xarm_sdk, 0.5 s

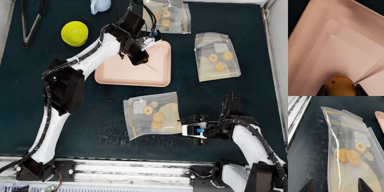R 151 -168 73, 8 87 -48, 98 3 21, 56. L 456 -22 30, 16 -39 -91, -88 -48 5, 39. Camera -23 -38 918, 33 1 -94, 3 -100 0
right.set_servo_cartesian([151.2, -167.6, 73.0, 156.2, -58.4, 112.3])
right.set_gripper_position(509)
left.set_servo_cartesian([455.5, -22.4, 30.4, 177.1, -25.0, -60.2])
left.set_gripper_position(354)

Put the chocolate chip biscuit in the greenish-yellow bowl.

right.set_servo_cartesian([151.0, -167.5, 72.9, 156.4, -58.5, 112.0])
right.set_gripper_position(510)
left.set_servo_cartesian([494.9, 15.1, 102.6, 181.4, -33.9, -57.9])
left.set_gripper_position(319)
